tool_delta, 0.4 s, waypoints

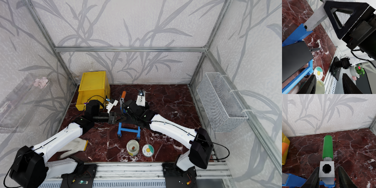R 11 636 459, 13 41 90, 99 1 -15, 34. L -101 667 361, 94 30 14, 33 -80 -51, 45. Camera 903, 1 77 64, 100 -1 0

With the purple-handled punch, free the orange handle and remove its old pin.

R503509476495498496516 L532484475522499531499
